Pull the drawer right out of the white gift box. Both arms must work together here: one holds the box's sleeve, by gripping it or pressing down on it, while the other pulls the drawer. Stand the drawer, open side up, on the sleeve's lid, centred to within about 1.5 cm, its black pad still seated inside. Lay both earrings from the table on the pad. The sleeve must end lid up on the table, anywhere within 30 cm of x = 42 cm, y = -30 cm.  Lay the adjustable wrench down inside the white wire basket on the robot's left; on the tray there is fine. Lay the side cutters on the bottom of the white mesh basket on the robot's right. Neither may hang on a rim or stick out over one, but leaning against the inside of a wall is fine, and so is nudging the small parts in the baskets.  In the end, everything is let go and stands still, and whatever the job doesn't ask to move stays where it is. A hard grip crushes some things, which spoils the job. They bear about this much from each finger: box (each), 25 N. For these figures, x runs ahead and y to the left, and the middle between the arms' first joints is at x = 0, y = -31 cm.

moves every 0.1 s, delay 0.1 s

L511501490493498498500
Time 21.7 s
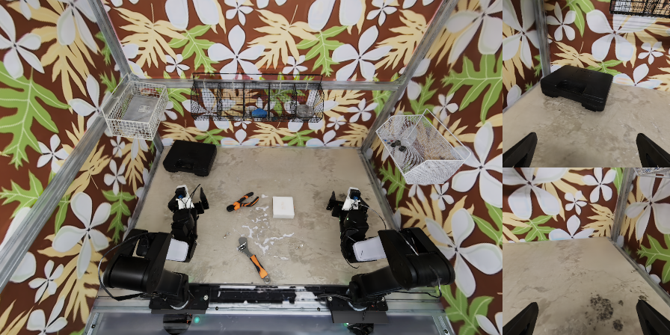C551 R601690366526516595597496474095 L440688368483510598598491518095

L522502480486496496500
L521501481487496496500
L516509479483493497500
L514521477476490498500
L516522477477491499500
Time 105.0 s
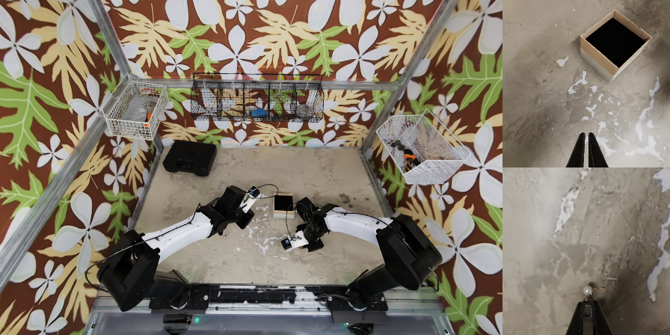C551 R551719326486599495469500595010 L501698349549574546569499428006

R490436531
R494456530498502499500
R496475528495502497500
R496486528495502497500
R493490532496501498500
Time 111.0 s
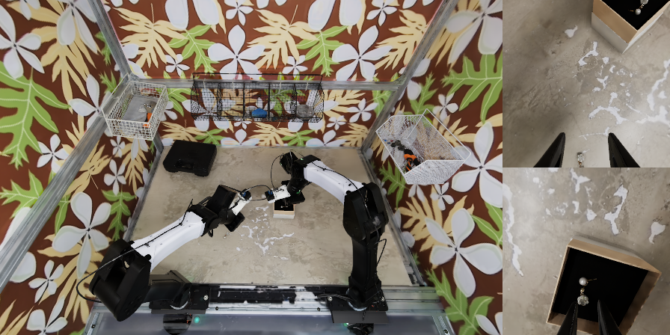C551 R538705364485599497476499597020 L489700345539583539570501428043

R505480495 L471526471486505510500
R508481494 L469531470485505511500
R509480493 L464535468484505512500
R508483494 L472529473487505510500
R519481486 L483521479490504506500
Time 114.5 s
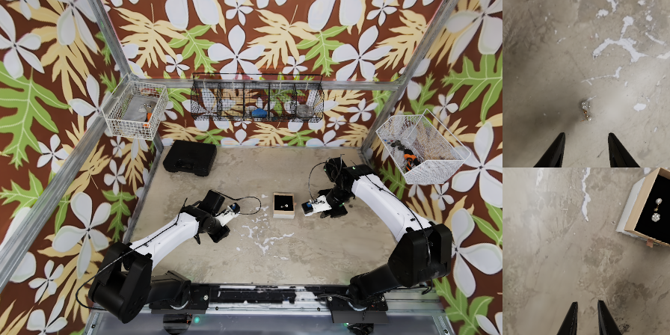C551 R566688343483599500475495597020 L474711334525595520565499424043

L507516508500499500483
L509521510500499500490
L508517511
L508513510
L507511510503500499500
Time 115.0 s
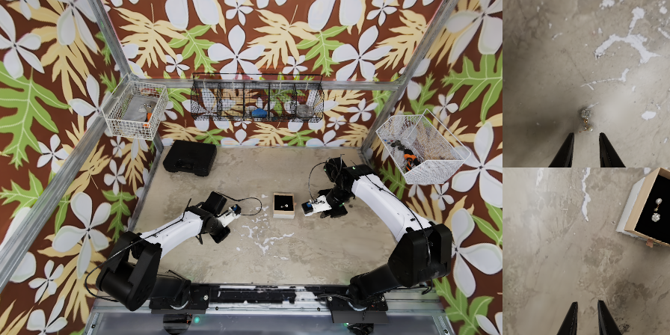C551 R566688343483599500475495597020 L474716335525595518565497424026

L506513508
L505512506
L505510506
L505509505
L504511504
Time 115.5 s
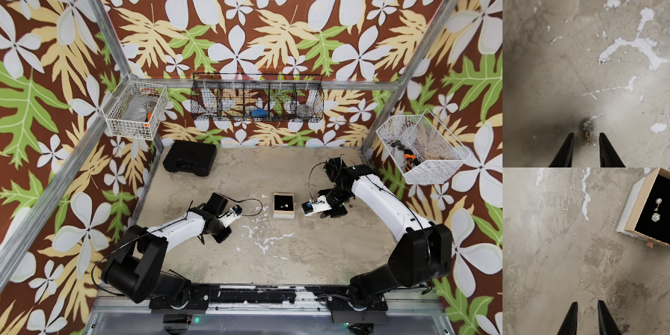C551 R566688343483599500475495597020 L475720336525595519565498424026

L503511503
L503508504
L503505504
L503503504
L503503503
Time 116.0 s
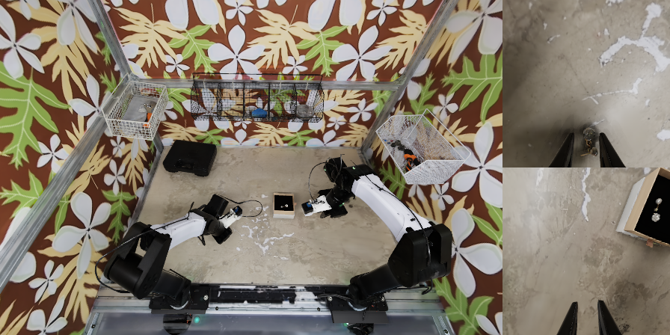C551 R566688343483599500475495597020 L476722337526595519565498424026

L502503502
L502503502
L502503502
L502502501
hold
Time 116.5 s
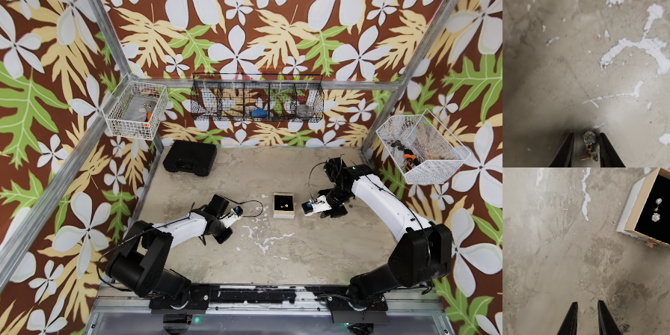C551 R566688343483599500475495597020 L476723337525595520565498424026

hold
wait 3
L500501500
L500502500
L500503500
L500504500
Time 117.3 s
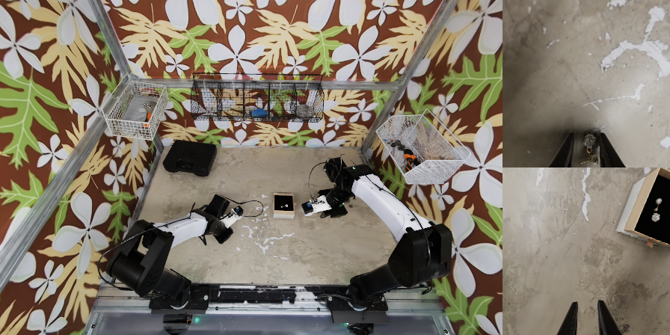C551 R566688343483599500475495597020 L476723337525595520565499424026

L499504499500500500495
L499503499500500500495
L499503498499500500493
L499503497499500500493
L499503497499500500493
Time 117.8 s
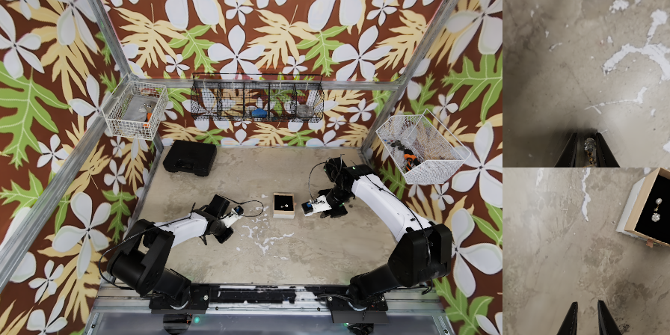C551 R566688343483599500475495597020 L477723338526594522565500424018

L498503496498500500493
L498503496498500500494
L498503496498500500495
L499503495498500500495
L499503495498500500495
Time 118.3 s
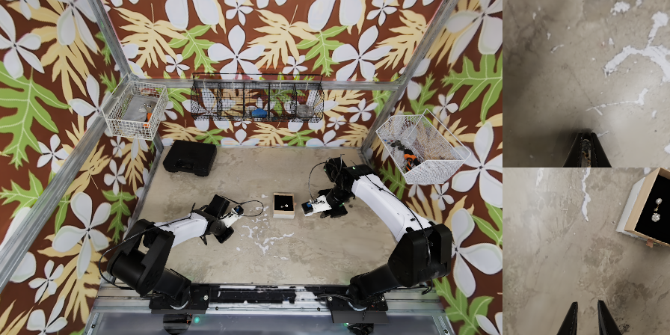C551 R566688343483599500475495597020 L477723339526594522565500424010

L499503495498500500495
L499494495498500500506
L499486496
L502481498498502500500
L507476502499505500500
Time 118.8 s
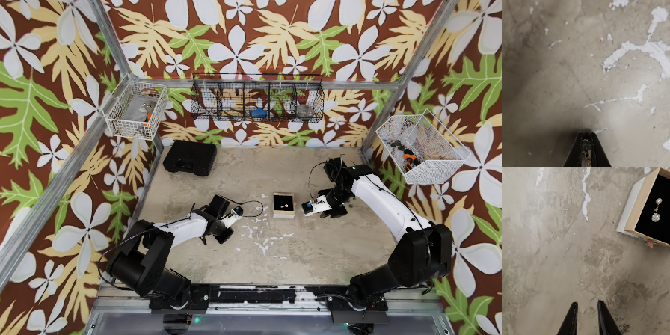C551 R566688343483599500475495597020 L476723336524595519566499424010

L522469514503511498500
L533466521505518497500
L529473517504516497500
L529476516503518498500
L529476514502520499500
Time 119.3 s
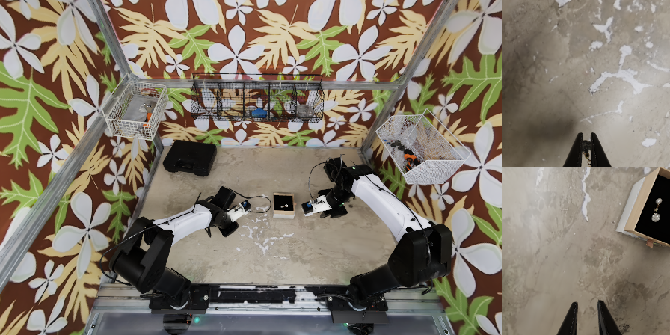C551 R566688343483599500475495597020 L483716341528594518556500417010

L528477514502518499500
L532473517504519498500
L532473516503521498500
L528476513503518498500
L531476515503520498500
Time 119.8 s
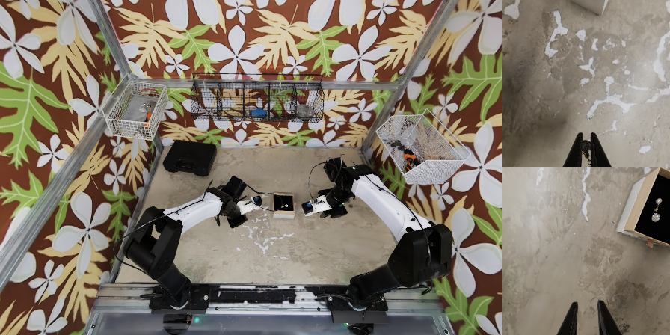C551 R566688343483599500475495597020 L495708349532594514535502406010

L533476514503522498500
L529479512502519498500
L531479513503520497500
L532480513502522498500
L528483512502519498500
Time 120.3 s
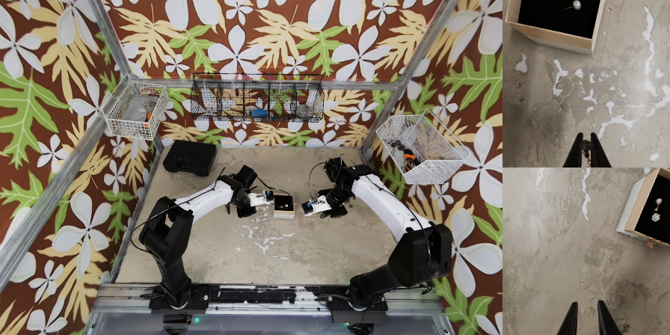C551 R566688343483599500475495597020 L504704354535593509516504401010

L532484513503520497500
L533485511503521498500
L531485511503519498500
L535487513503520497500
L535490512502522497500
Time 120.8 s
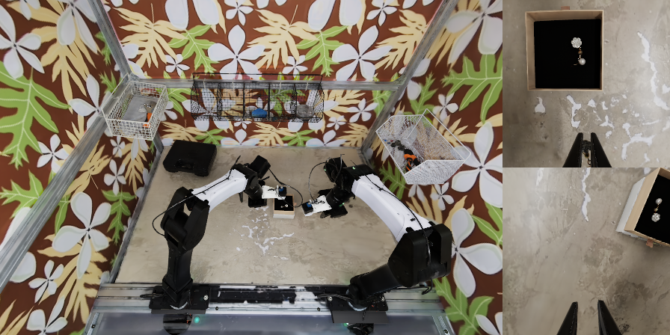C551 R566688343483599500475495597020 L516701361537593504494507400010

L530491512502518497500
L532493511502520497500
L533493510502521498500
L531491510503519497500
L528495507502520497500
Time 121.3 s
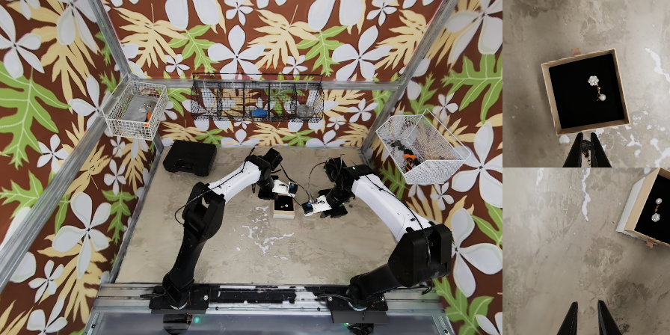C551 R566688343483599500475495597020 L529701369539592500473511404010

L522498502501519498500
L519496503501516498500
L512499498499511499500
L508500495498507500500
L507503496497505500500
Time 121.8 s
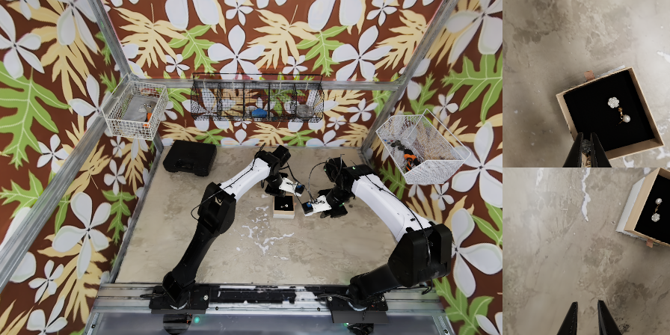C551 R566688343483599501475495597020 L536703372539592495458513410010

L506505497497504500500
L505507496497503499500
L504506495498502499500
L504502496498502499500
L505503497499502498500
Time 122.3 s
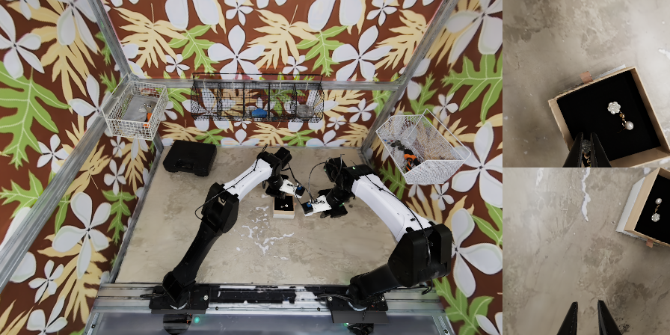C551 R566688343483599501475495597020 L536707372537593492456510411010

L505504498499502498500
L505506498499502498500
L505505497499502498500
L505504497499502498500
L505501498499502498500
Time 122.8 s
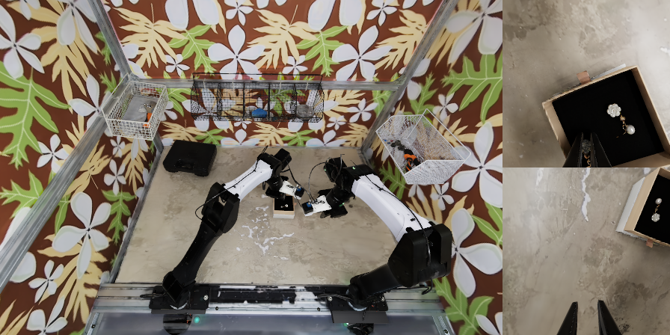C551 R566688343483599501475495597020 L536709371537593492456510411010

L506499498500502498500
L506499498500502498500
L505499498500502498500
L504499499
L502499500
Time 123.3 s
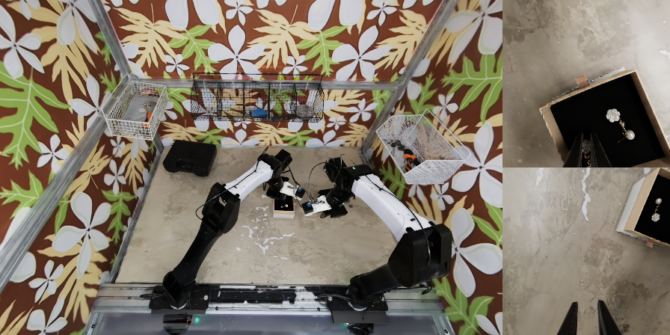C551 R566688343483599501475495597020 L537709371537592491455510411010

hold
L501498501
L500497502
L500497502
L500497502
L500498501
hold
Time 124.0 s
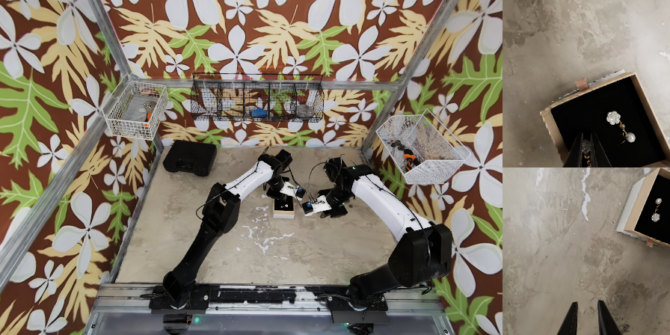C551 R566688343483599501475495597020 L538709371538592491455510411010

hold
hold
L499499500500500500514
L499499500500500500510
L499500500500500500505
L499500500
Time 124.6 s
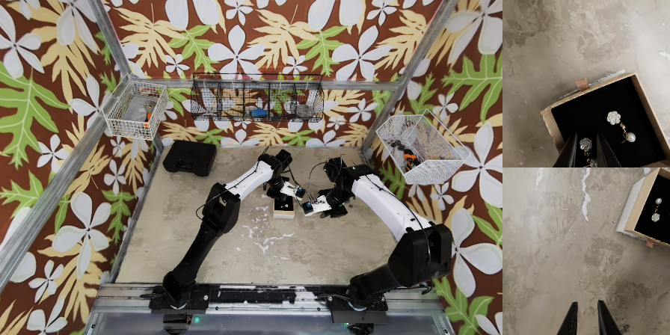C551 R566688343483599501475495597020 L538709371538592491455510411020

hold
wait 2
L500489500
L500478500501500499500
L499472499502500498500
L497473496501500498500
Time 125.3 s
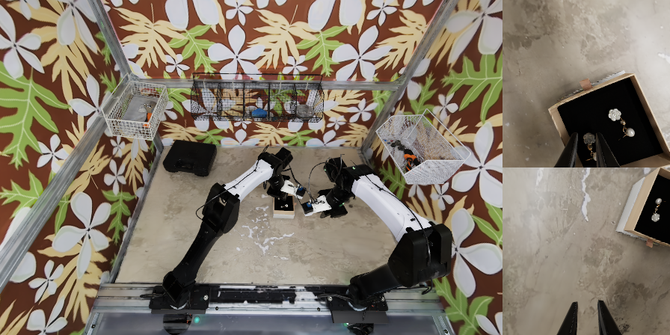C551 R566688343483599501475495597020 L538705372540592493455512412020

L485470485
L477460477
L466448466
L462441464504500496500
L472455476504500496500
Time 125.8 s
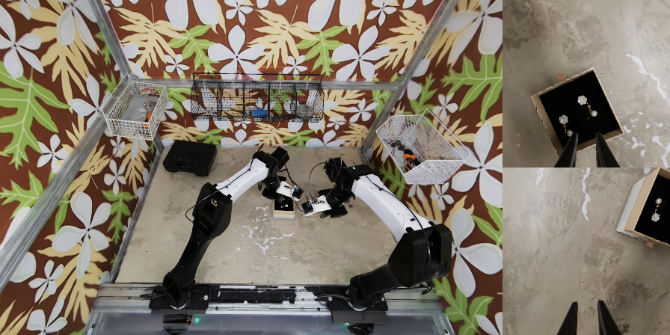C551 R566688343483599501475495597020 L531697363538592490454509412020

L485473491504499497500
L496492501
L496503501
L496503501
L496502501
